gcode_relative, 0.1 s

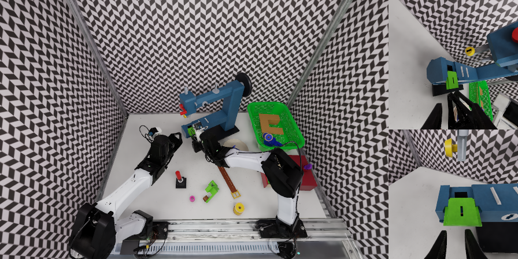R 414 75 159, 80 45 -40, 48 -88 -2, 25. L 362 162 230, 89 -29 -35, 13 -57 81, 35. Camera -120 72 884, 63 1 -78, -1 -100 -2

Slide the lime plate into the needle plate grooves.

T1 G91 G1 X0.0 Y0.0 Z0.0 A0.0 B0.0 C0.0 S24.3
T2 G91 G1 X0.0 Y0.0 Z0.0 A0.0 B0.0 C0.0 S35.7
